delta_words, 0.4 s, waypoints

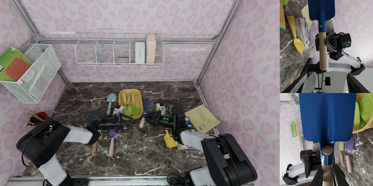R 27 639 351, -92 19 34, 16 98 -11, 17. L -48 628 310, 100 0 5, 0 -100 0, 69. Camera 803, 0 77 64, 100 0 0

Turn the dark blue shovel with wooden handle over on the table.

R up 6 away 3 tipaway 2 cw 1 close 17 L left 1 down 3 near 2 tipnear 1 open 1
